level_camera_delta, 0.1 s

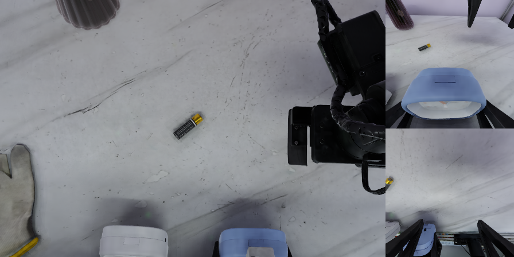R 185 640 99, 0 100 1, 100 0 -4, 94. L 77 700 -40, 4 50 87, 100 -1 -4, 91. Camera 753, 0 98 19, 100 0 0

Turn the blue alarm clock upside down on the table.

R500500500500500500501 L501495506508500497487
